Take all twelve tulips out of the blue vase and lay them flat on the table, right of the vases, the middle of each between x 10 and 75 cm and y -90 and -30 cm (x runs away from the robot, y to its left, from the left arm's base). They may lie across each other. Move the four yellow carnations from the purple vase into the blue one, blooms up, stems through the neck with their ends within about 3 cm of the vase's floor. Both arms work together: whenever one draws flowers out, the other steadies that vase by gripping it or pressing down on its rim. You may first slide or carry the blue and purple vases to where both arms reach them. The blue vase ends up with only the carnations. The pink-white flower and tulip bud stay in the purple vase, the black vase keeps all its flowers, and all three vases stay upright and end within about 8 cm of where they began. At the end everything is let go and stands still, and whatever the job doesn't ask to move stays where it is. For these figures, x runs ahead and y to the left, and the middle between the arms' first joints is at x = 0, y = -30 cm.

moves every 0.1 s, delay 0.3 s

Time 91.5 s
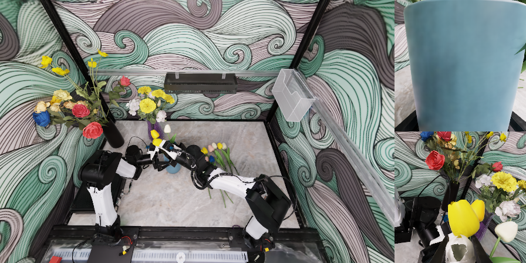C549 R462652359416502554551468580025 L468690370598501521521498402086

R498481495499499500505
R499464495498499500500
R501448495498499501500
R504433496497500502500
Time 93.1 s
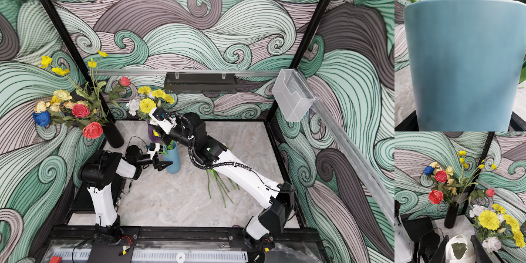C549 R460612357414504550548475584025 L468691371598501521521498402086

R503502504
R502501502
R502501502
R501501501
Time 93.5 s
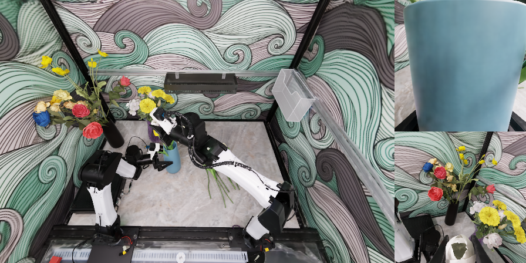C549 R460614358414506551548477584025 L468691371598501521521498402086

hold
hold
hold
hold
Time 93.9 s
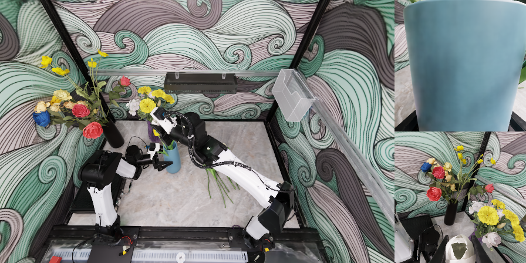C549 R461614358415506552549477584025 L468691371598501521521498402086

hold
hold
hold
R500485496501500500490
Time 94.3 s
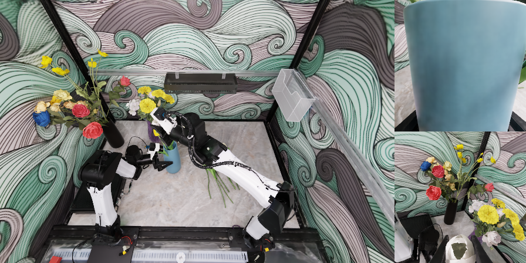C549 R461615359415506552550477584025 L468691371598501521521498402086

R499471493
R500449490
R501434489
R504442492
R507460497497499496490
R517488506492502492490
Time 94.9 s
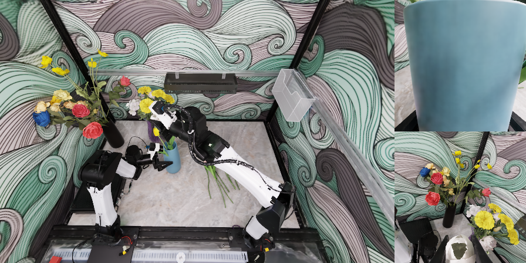C549 R461603358415503553551477583025 L468691371598501521521498402086

R526506513488504490490
R531515515486505490490
R532521514485505490490
R531527511483504490490
